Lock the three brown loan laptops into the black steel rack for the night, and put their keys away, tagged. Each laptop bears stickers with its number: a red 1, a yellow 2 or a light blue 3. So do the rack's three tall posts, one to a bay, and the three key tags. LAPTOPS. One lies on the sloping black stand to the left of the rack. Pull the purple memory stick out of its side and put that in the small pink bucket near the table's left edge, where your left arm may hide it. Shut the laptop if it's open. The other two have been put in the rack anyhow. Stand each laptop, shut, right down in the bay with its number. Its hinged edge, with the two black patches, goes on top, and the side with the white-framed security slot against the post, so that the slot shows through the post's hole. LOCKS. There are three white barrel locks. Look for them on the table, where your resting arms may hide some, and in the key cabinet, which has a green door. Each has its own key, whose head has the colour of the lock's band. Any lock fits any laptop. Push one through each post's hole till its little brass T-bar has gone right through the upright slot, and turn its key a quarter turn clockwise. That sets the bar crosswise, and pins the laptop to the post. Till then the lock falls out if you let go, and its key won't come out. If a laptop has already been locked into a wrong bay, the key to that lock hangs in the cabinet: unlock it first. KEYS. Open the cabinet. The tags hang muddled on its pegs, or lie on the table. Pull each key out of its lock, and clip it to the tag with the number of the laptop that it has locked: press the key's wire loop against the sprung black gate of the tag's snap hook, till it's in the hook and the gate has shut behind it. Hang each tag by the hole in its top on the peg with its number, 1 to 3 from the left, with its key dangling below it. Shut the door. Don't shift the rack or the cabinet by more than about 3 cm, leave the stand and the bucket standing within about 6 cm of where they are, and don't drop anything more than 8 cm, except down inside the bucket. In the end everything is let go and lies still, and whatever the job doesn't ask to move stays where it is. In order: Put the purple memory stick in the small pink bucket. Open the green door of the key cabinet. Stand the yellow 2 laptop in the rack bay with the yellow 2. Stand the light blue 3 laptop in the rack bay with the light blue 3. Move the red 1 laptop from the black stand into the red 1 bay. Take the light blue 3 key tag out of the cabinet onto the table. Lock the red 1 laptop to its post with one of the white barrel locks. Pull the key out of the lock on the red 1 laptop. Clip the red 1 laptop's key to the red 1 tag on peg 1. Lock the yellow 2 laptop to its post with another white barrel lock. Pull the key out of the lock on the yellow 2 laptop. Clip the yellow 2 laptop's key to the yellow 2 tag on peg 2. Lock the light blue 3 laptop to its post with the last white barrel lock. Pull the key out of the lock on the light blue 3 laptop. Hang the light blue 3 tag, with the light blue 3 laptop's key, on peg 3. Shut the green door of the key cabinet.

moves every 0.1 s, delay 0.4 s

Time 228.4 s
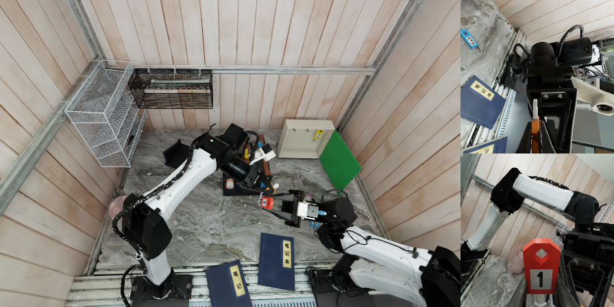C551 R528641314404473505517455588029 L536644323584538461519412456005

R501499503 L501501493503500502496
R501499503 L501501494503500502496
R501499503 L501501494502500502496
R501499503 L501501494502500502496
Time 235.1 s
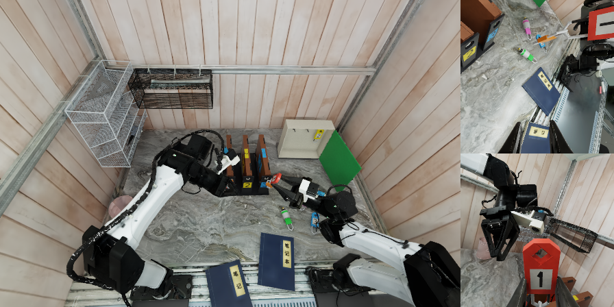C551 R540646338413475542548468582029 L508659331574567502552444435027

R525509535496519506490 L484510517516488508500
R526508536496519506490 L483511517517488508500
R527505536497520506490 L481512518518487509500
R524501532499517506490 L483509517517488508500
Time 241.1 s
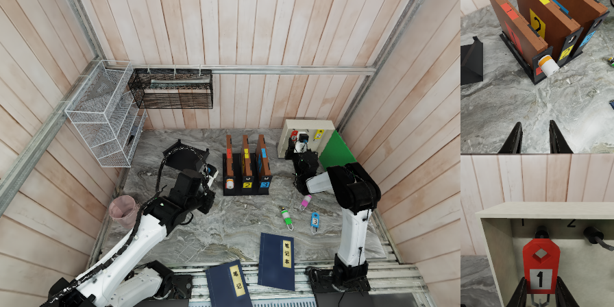C551 R578683415497498600600500503029 L487676340538569562585500448028

R501505503
R500505502
R500506502
R500505501
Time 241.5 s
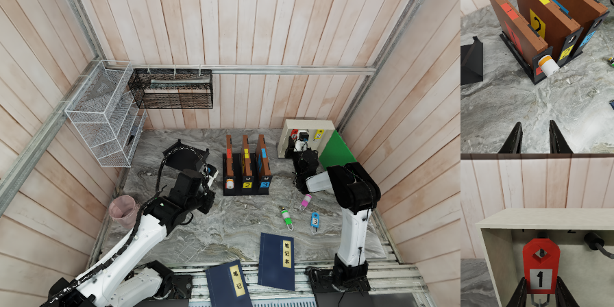C551 R578682416497497600600500503029 L487676340538569562585500448028

R500505501
R500505501
R500505500
R500504500
R501504500
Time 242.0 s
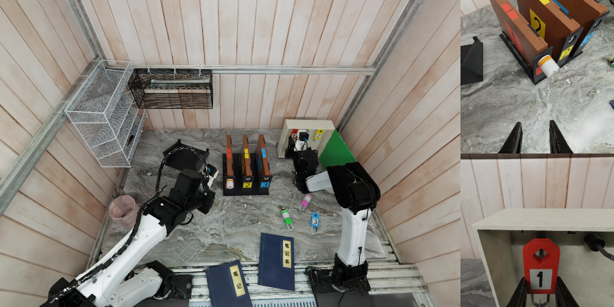C551 R578682416498498600600500502029 L487676340538569562585500448028

R501503500
hold
hold
hold
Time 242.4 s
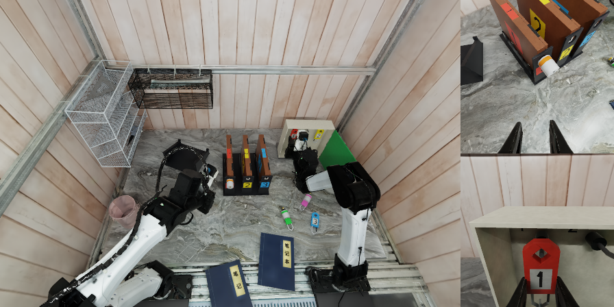C551 R578683416498499600600500502029 L487676340538569562585500448028

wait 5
R500500501
R500501504
R500501507
R500500509
R501499508
R501499508
R501500507
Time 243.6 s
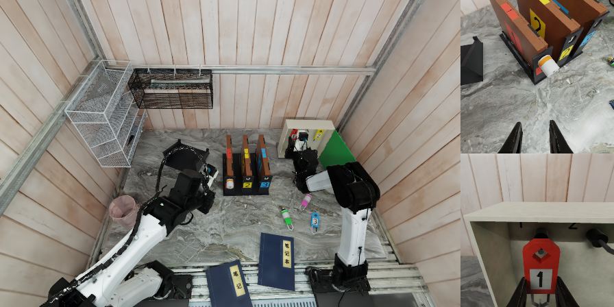C551 R578684417497500600600500503029 L487676340538569562585500448028

R500500506
R500500503
hold
hold
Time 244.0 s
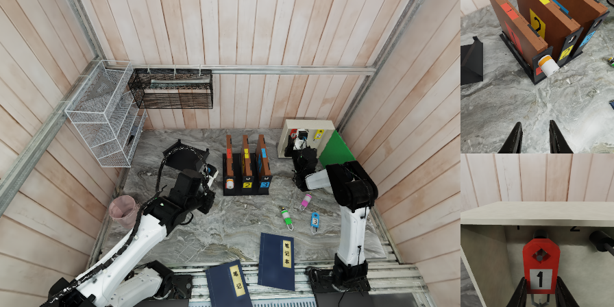C551 R578684419498499600600500502029 L487676340538569562585500448028

R500499501501500500514
R500499501501500500512
R500499501501501500511
R500498501
R500497501
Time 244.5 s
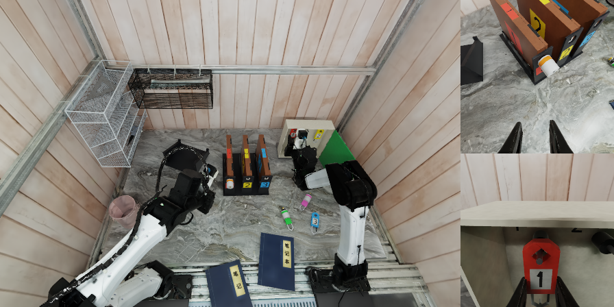C551 R578685420497500600600500503030 L487676340538569562585500448028

hold
hold
hold
hold
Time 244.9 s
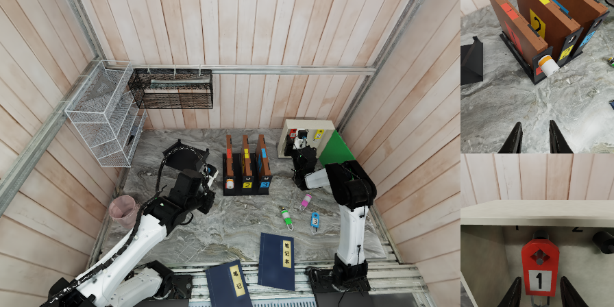C551 R578685420497499600600500503041 L487676340538569562585500448028

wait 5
R501499494
R501500489
R501502474498500500506
R502504461497501500506
R502501453496504502500
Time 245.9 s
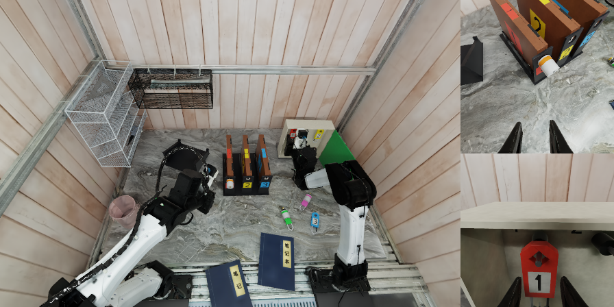C551 R578684420498499600600500502041 L487676340538569562585500448028

R500489452498506503500
R499484459499506504500
R502490459496509506500
R505499459492512507500
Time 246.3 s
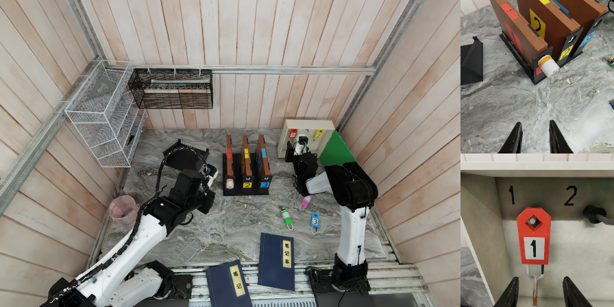C551 R580692411500506600600498500047 L487676340538569562585500448028

R506507460489512506500
R507514457486513506500
R509520455484515506500
R510522456483514505500
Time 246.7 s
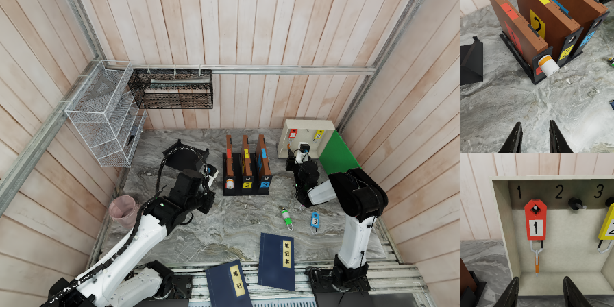C551 R579689399506509599600502494047 L487676340538569562585500448028

R510524454482515505500
R512526451481516504500
R512526455483514503500
R513529453482514502500
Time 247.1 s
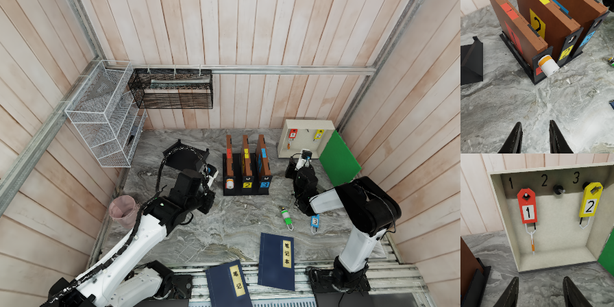C551 R578690387516520597598507483047 L487676340538569562585500448028

R515531449481515502500
R514530449481515502500
R515529445480516502500
R518530445480516501500
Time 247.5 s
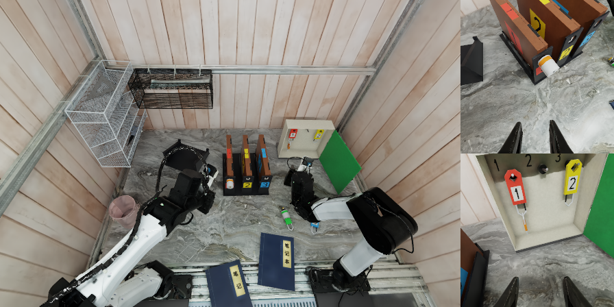C551 R579693377525532591595510471047 L487676340538569562585500448028

R518527447481516500500
R517517460486513499500
R516513464488512499500
R516510467489510498500
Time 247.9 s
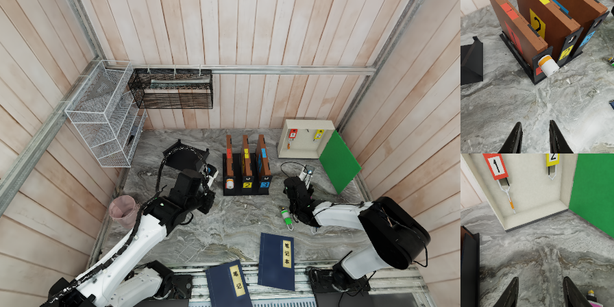C551 R579700365532547582591509459047 L487676340538569562585500448028

R514508468490509498500
R514506470491508497500
R514505473492507497500
R514503476493506496500
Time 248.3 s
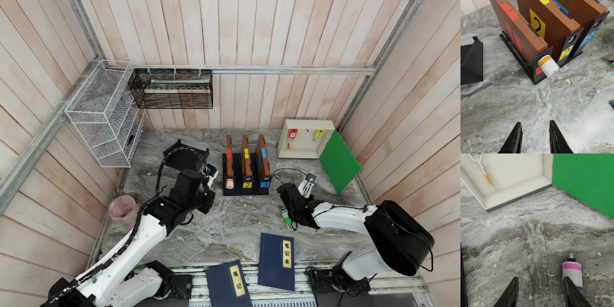C551 R580704356537557573586507450047 L487676340538569562585500448028

R513502478494506496500
R512502479494505496500
R512502479494505496500
R512502480494504496500
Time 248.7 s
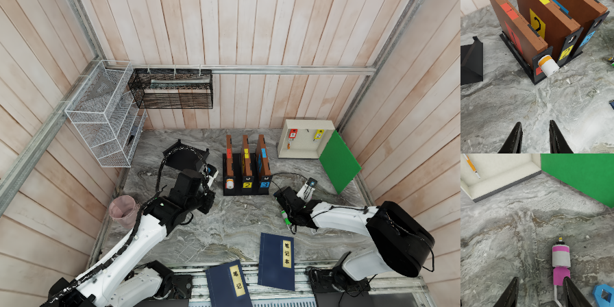C551 R580706351540561568583506445047 L487676340538569562585500448028

R512501483494503496500
R511500485495502496500
R510500487495501496500
R510499488496501496500
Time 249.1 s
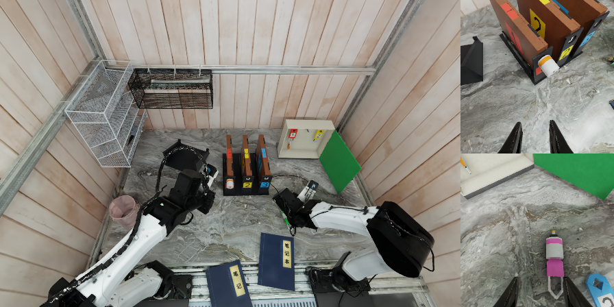C551 R581707348542563565581505442047 L487676340538569562585500448028

R509499489496501496500
R509499489496501496500
R508500490496500496500
R507500491496500496500
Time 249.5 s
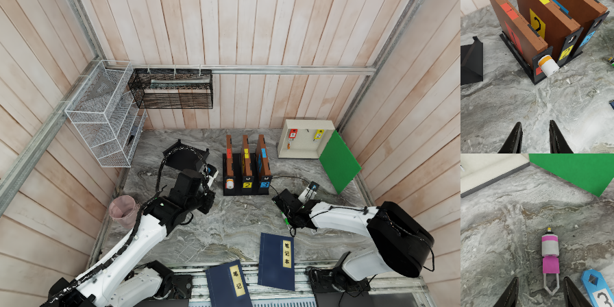C551 R581707347543564564581505441047 L487676340538569562585500448028

R506501493497500496500
R505502495498500497500
R503501498
R502501499
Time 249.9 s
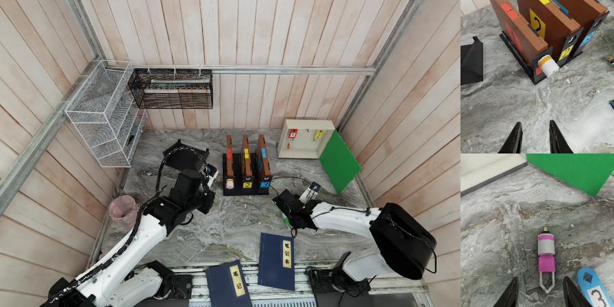C551 R582707346544564563580503441047 L487676340538569562585500448028

hold
hold
hold
R502504501
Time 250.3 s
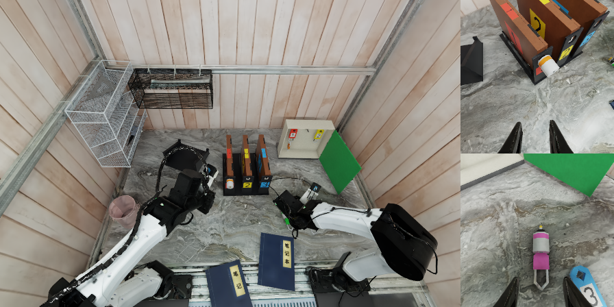C551 R583707345545565561580500441047 L487676340538569562585500448028

R504506503
R506514507500500499493
R507520510500500499493
R506518509
R504517509
R501514510
R502515510
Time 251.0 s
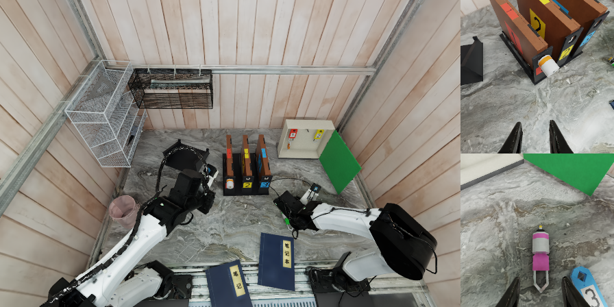C551 R584709345546565561580500440040 L487676340538569562585500448028

R502514508
R501512508
R500512507
R501513506
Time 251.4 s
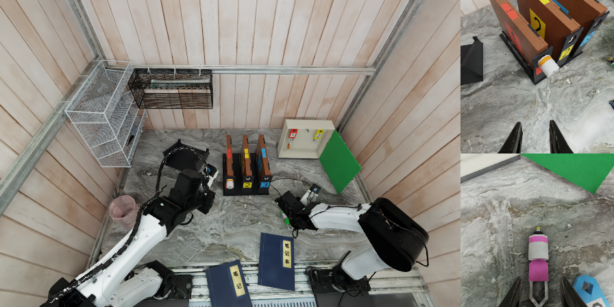C551 R586714347547564561580500440040 L487676340538569562585500448028

R500512504
R500511504
R499510504
R499509503
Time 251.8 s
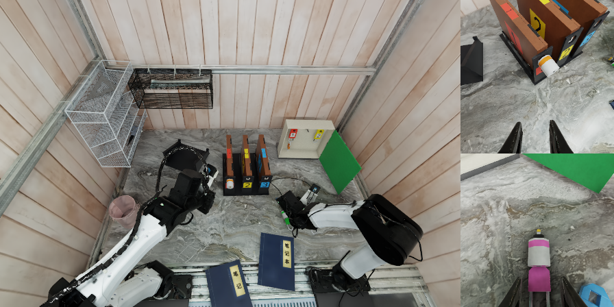C551 R587716349547563562580500440040 L487676340538569562585500448028

R499509502498498502500
R498508501498498502500
R498508500498498502500
R498508500497498501500
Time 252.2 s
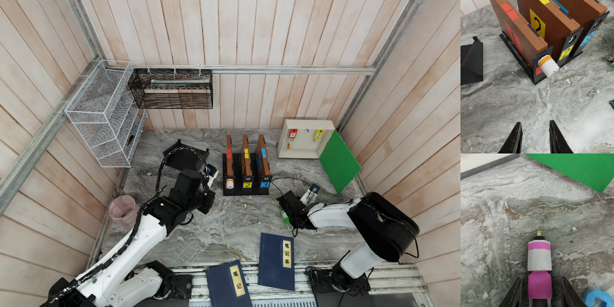C551 R588717350547563562580500440040 L487676340538569562585500448028

R498508500497498501500
R498507500498498501500
R498505500
R498502500
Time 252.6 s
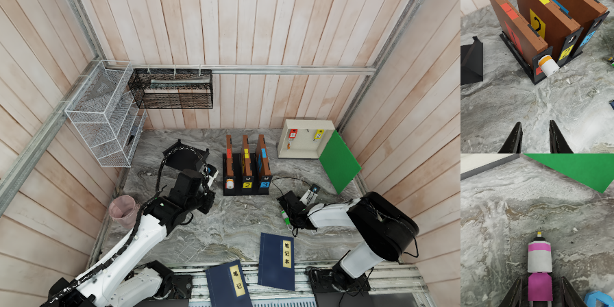C551 R588717350547562563580500440040 L487676340538569562585500448028

hold
hold
hold
hold
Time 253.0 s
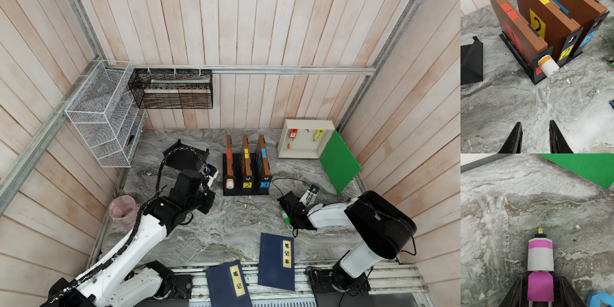C551 R587719350545564562581500441040 L487676340538569562585500448028

R500500501500501500460
R500500501500501500460
R500500501500501500478
R500500501500501500478
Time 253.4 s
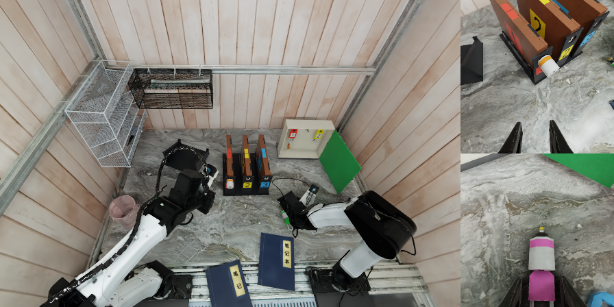C551 R587719350545564562581500441040 L487676340538569562585500448028

R500500501500500500478
R500497500
R500494500
R500487500
R500481500
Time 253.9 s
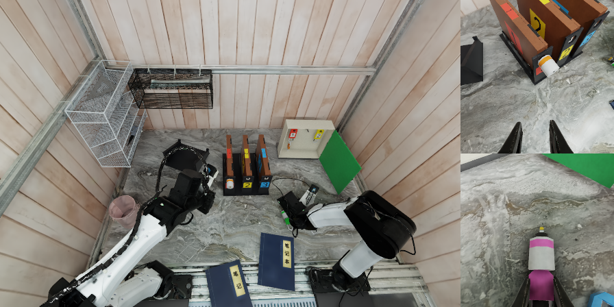C551 R587719350545564562581500441023 L487676340538569562585500448028

R500473501
R499468502
R500472502
R501479501
R501487499
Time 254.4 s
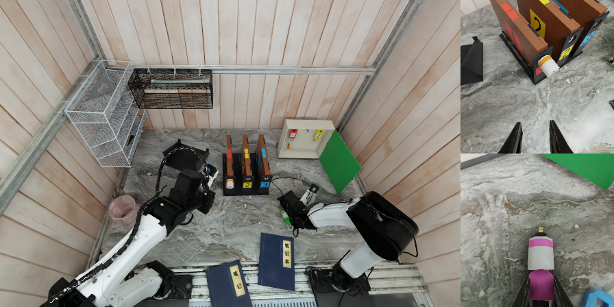C551 R587716349546565561581498441023 L487676340538569562585500448028

R501490500
R500490502
R499489504503501502490
R498489504503501502490
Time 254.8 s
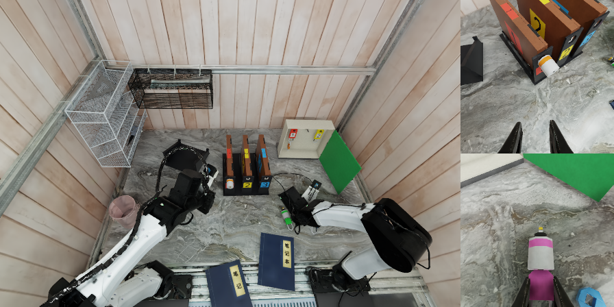C551 R587711350546565561581498441023 L487676340538569562585500448028

R498489504504501502490
R498491504503501502490
R499494502
R500497501
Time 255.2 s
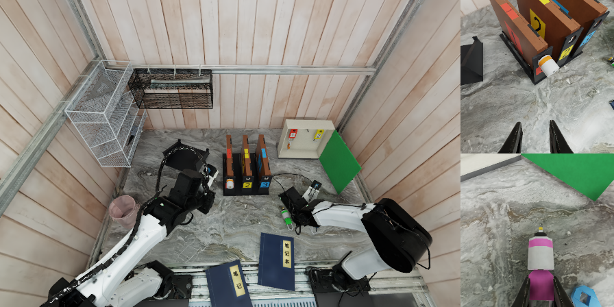C551 R588711349546565560581497441023 L487676340538569562585500448028

hold
hold
hold
R495498499501498500490
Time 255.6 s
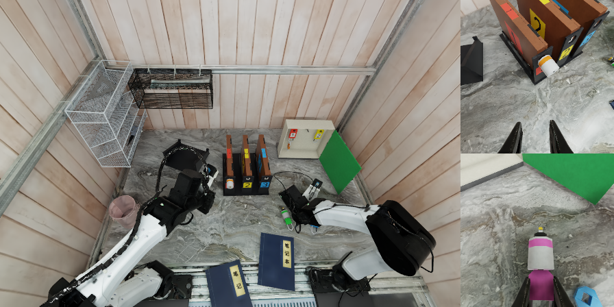C551 R587709350545565561581500441023 L487676340538569562585500448028

R490497498501497500490
R477493496501493499490
R466489494500489499490
R459486493501487499490
R459485492501488498490
R463486491500489498490
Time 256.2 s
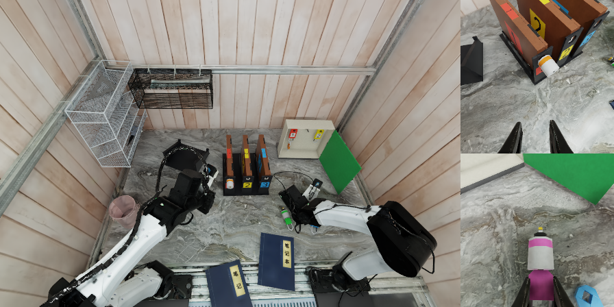C551 R585708349543565562582500443023 L487676340538569562585500448028

R464486492500489497490
R465488492500489496490
R466490491500489495490
R465491491500489495490
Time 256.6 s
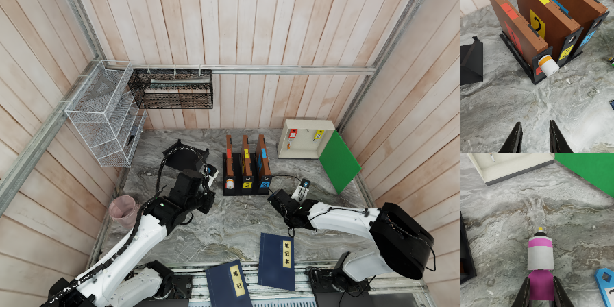C551 R569704347531565569590503457023 L487676340538569562585500448028

R465492491500489495490
R466492492501489495490
R464491492501488495490
R463491493501487494490
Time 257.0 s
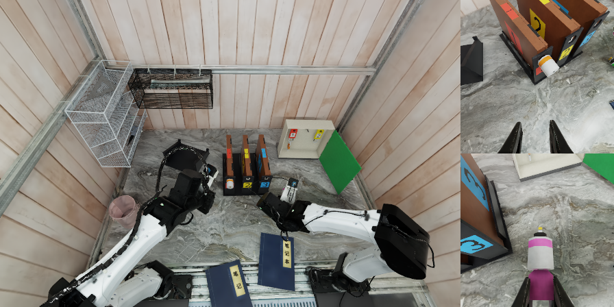C551 R556698345521565573595504469023 L487676340538569562585500448028

R463491493501487494490
R463492496501487494490
R467494498501488493490
R471496499501489493490
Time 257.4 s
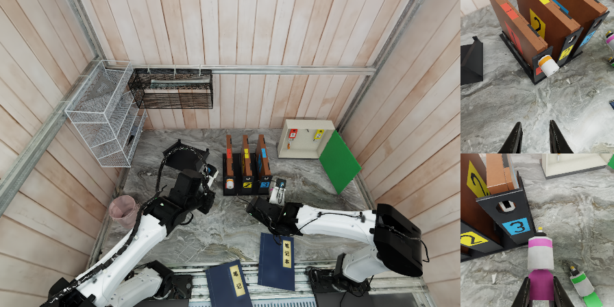C551 R544694342512565575598505481023 L487676340538569562585500448028

R477499499500490494490
R481501501500492494490
R483502504500493495490
R483503505500493496490
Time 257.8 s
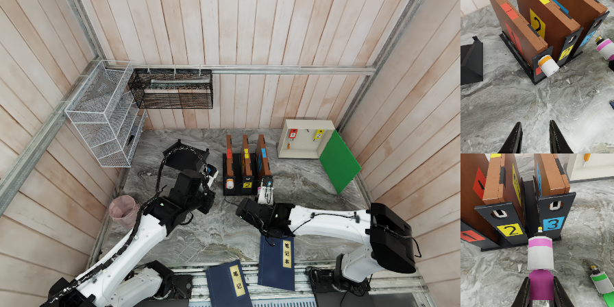C551 R533690341504563577600504492023 L487676340538569562585500448028

R484503504499493497490
R484503504499494498490
R485503506499495499490
R487504508500496499490
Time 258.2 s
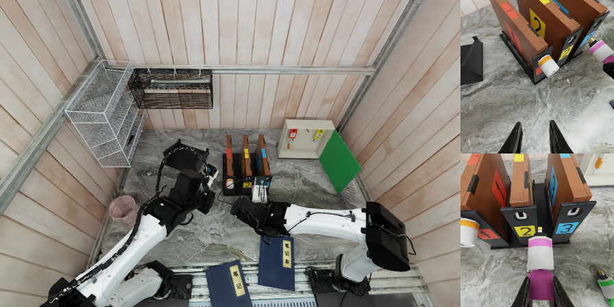C551 R529689342502563578600501497023 L487676340538569562585500448028

R489505509500496499490
R491505507500497500490
R491505505499497500490
R490505503499497500490
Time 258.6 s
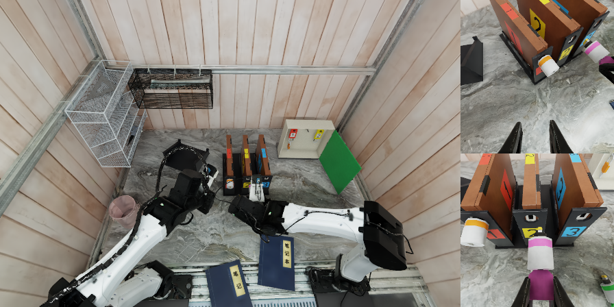C551 R527688343500563578600500500023 L487676340538569562585500448028

R491505503
R492505503
R492505502
R493504502
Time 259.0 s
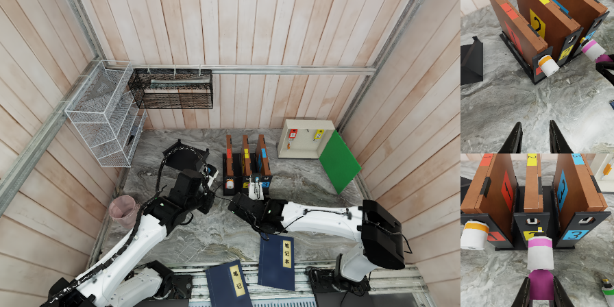C551 R526688344500563578600499501023 L487676340538569562585500448028

R495502501
R497500501
hold
hold
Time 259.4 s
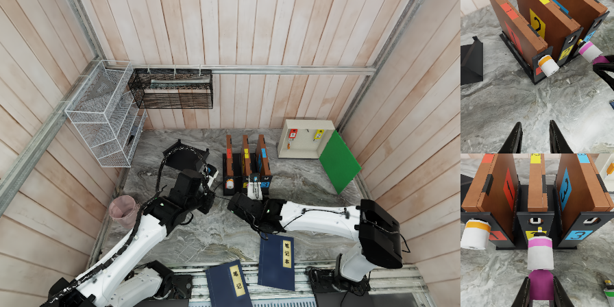C551 R525689344499564577600498503023 L487676340538569562585500448028

hold
hold
hold
R500500502
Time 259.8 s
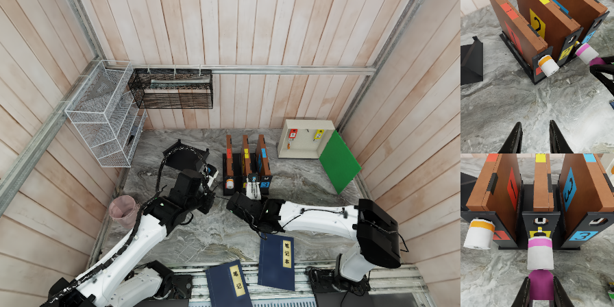C551 R524689345498563577600499503023 L487676340538569562585500448028

R500500503
R501501504
R501501505
R500501505
R500501505
R499501504
R499501504
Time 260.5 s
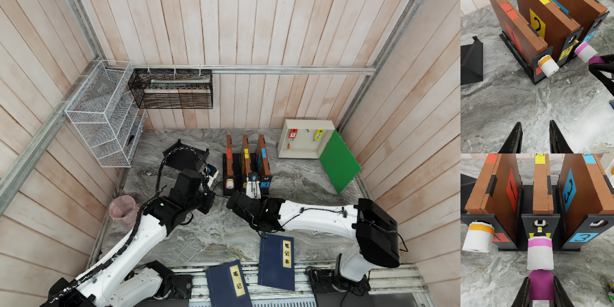C551 R524689346498563577600499503023 L487676340538569562585500448028

R499500504
R499500505
R499500505
R499500505
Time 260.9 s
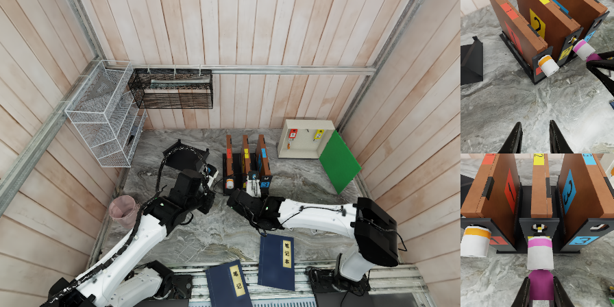C551 R524689347499563577600499503023 L487676340538569562585500448028

R499500505
R499500504
R499500504
R499500502
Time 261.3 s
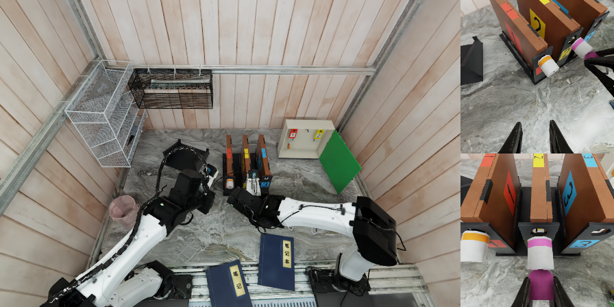C551 R525690349499564577600499503023 L487676340538569562585500448028

R499500502
hold
hold
hold
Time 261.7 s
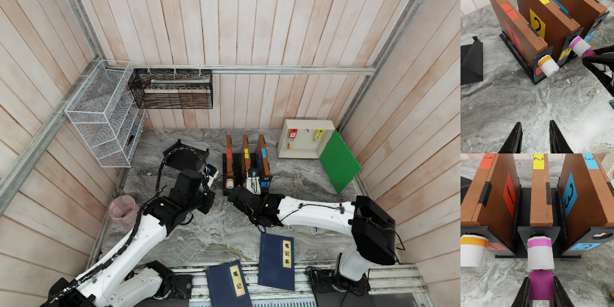C551 R525690350499564577600499503023 L487676340538569562585500448028

hold
R499500502501501501490
R498500504501503501490
R499499505501504501490
R499499506500505501490
R502499505501504501490
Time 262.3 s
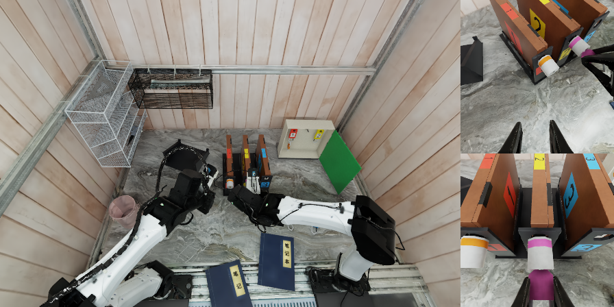C551 R524690350498564577600499503023 L487676340538569562585500448028

R502499505501504501490
R502499505502503501490
R502499505502503501490
R502499505502503501490
